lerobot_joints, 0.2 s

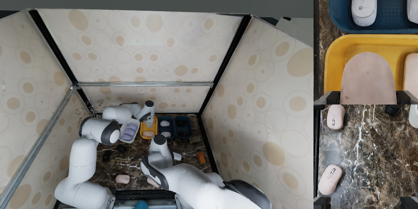R joints 17 -31 37 -169 37 144 -22, 223 -62 205, 2 11 -99, 100 -4 2, 77. L joints -15 38 -16 -101 25 142 88, 594 -26 121, 14 2 -99, -99 -1 -14, 57. Camera -91 -49 1128, 66 -4 -75, -3 -100 3
{"right_j1.pos": 16.5, "right_j2.pos": -30.7, "right_j3.pos": 37.2, "right_j4.pos": -169.0, "right_j5.pos": 36.9, "right_j6.pos": 143.8, "right_j7.pos": -22.1, "right_grip.pos": 99, "left_j1.pos": -15.4, "left_j2.pos": 38.4, "left_j3.pos": -16.0, "left_j4.pos": -101.2, "left_j5.pos": 24.6, "left_j6.pos": 142.3, "left_j7.pos": 88.2, "left_grip.pos": 73}

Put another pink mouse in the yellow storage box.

{"right_j1.pos": 17.8, "right_j2.pos": -22.8, "right_j3.pos": 41.6, "right_j4.pos": -167.3, "right_j5.pos": 40.1, "right_j6.pos": 150.6, "right_j7.pos": -18.5, "right_grip.pos": 100, "left_j1.pos": -13.8, "left_j2.pos": 42.8, "left_j3.pos": -17.0, "left_j4.pos": -96.0, "left_j5.pos": 24.1, "left_j6.pos": 142.4, "left_j7.pos": 93.4, "left_grip.pos": 21}
